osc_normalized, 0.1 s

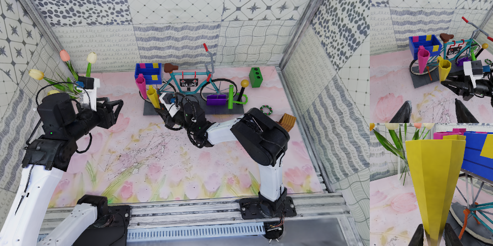R 382 85 154, 60 78 -14, 79 -61 3, 21. L 291 213 322, 82 -43 -38, -40 -90 17, 49. Camera -117 2 858, 51 -2 -86, -5 -100 -1

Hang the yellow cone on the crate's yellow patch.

[0.035, 0.001, 0.008, 0.021, -0.014, -0.024, 1.00, 0.001, -0.004, -0.002, 0.000, 0.000, 0.000, -0.14]
